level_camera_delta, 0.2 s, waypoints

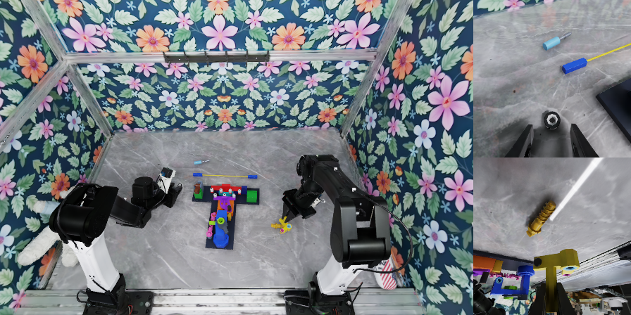R 155 777 354, -42 87 -25, 50 0 -86, 10. L -260 861 532, 41 51 76, 87 1 -49, 38. Camera 883, -1 78 62, 100 1 0

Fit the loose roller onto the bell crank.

R500500500500500500490 L507502506501503499501
